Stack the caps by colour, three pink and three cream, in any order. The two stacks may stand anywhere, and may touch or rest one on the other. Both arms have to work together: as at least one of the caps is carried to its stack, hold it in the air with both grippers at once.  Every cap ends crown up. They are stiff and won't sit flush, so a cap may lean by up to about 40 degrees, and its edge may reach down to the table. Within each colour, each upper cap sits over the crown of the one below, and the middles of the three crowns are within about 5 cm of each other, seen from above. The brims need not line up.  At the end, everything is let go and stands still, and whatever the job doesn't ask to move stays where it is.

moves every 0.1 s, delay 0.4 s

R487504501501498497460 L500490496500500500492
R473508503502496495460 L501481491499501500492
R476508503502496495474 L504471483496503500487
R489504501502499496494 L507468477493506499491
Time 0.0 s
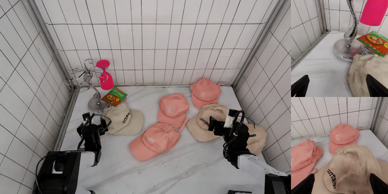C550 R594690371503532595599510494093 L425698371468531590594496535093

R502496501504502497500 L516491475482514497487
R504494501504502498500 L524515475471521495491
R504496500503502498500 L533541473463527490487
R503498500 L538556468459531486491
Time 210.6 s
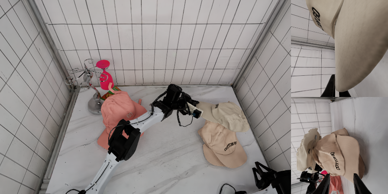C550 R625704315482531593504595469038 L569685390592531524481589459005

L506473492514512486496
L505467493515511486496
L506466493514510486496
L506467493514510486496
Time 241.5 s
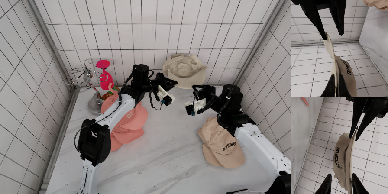C550 R553649384450525583473405512033 L534647392595517528484599495005

R537490465490515520500 L496501503
R547497462482524535500 L497501502
R556503459477531546500 L498501501
R562513457472537556500
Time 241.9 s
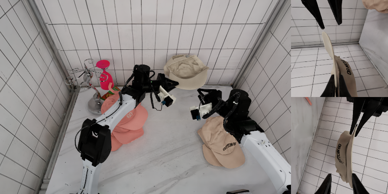C550 R561648375454526585474405515033 L535647391595516527484599495005

R561522456469540561500
R556534456466541565505
R549543455464540567505
R540551451464539569500
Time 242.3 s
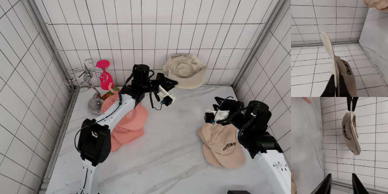C550 R580649362471530591516408536033 L534647392595516528484599495005

R532553448465538569500
R521551446470536572500
R513549446474535573500
R507541452484534576500
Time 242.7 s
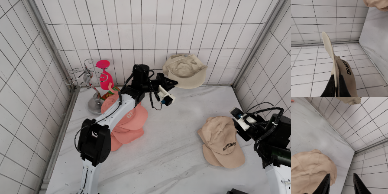C550 R603662349491551586581453536038 L534647392595517528484599495005

R503537458492534577500
R503531468504534573500
R507525476513536567500
R509520486518534556500
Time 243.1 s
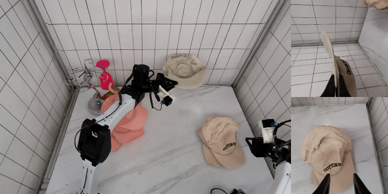C550 R616681330487569571597524495038 L534647392594517528484599494005

R512519491520533546500
R511514497519527532500
R511512499516523523500
R513503502512515511500
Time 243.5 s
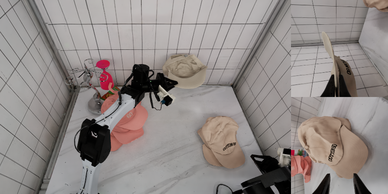C550 R621698317471554579543581461038 L534647392594517528484599494005

R512496504509509504500
R511491504506505499500
R509491504505504499500
R507491503505503500500
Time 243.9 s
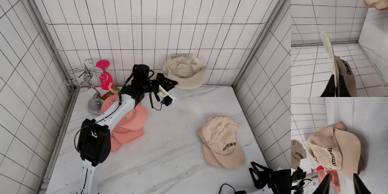C550 R621706315477535591504594465038 L534647392594517528484599494005

R506491503504503500500
R505492502504502500500
R504494502
R503496501
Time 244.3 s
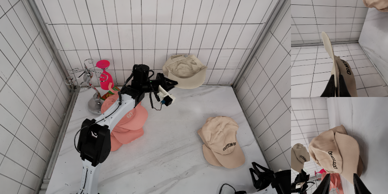C550 R622705316479533592503594467038 L534647392594517528484599494005

R501498500
hold
hold
hold
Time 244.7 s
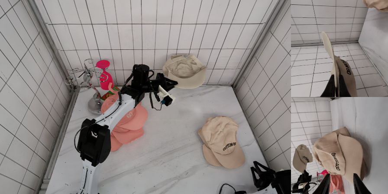C550 R624703316481530594503595470038 L534647392594517528484599494005

hold
hold
hold
hold
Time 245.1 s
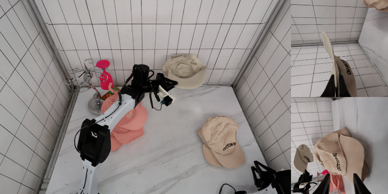C550 R623703316481529594503596471038 L534647392594517528484599494005

L501492502495495497496
L502483504491489494496
L502472507480481487496
L503461507473477481496
L505457507464475473496
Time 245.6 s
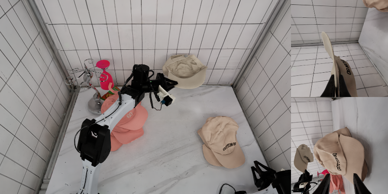C550 R623703316481529594503596471038 L534647392594517529484599493005

L503459509458475468496
L502466511454477464496
L501471512451478462496
L501472509451481460496
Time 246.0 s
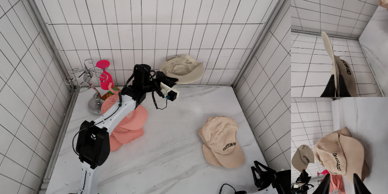C550 R623703316481529594503596471038 L535641393589514543500595468005

L502469507451482458496
L503470504451485457496
L504473502450486456496
L506480499449489456496
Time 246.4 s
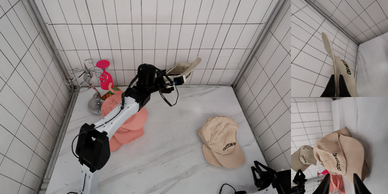C550 R623703316481529594503596471038 L537636395582511556537565433005

L508488498448491456496
L512494495448493456496
L515497493448495456496
L521502490448497457496
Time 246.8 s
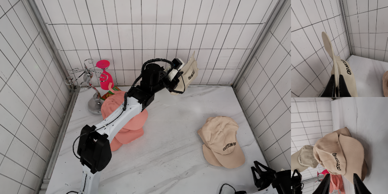C550 R623703316481530594503595470038 L539631395577509563562508422005

L527508488448500457496
L534519485450503457496
L541530483452506457496
L544544482462509461496
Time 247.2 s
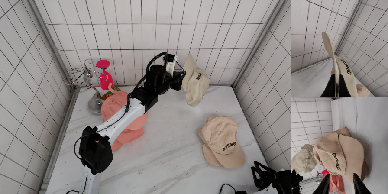C550 R623703316481530594503595470038 L543631392577510563558446438005

L545548480472512463496
L538551479484512467496
L530548478492511470496
L519542480499509475496
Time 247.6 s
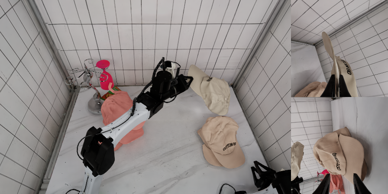C550 R623703316481530594503595470038 L552638385582507557527408472005

L511535482504507479496
L505525487506504483496
L502520491506503487496
L502510494505502491496
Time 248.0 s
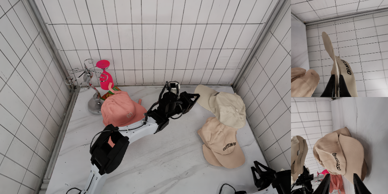C550 R623703316481530594503595470038 L562660378587497549503401489005

L502504496504502493496
L503503497503501496496
L504507497502501497496
L504511498
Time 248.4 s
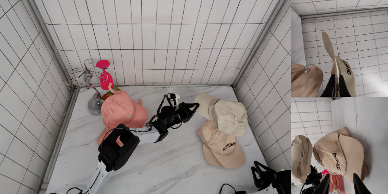C550 R623703316481530594503595470038 L562668375587486547492401486005

L505512498
L504513499
L503509499
L501503500
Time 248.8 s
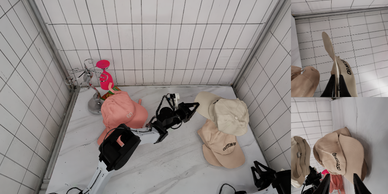C550 R623703316481530594503595470038 L562665375587481546488402483005

hold
hold
hold
hold
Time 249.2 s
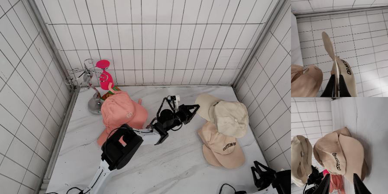C550 R623703316481530594503595470038 L563669375587482546488402484005

hold
L501503500500502499496
L502506499500503497496
L502513498501504496496
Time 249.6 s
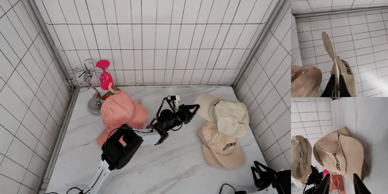C550 R623703316481530594503595470038 L563668374587481546487402483005

L502517499501504496496
L501509499502503496496
L499505500502502496496
L498500501503501496496
L498500501503501496496
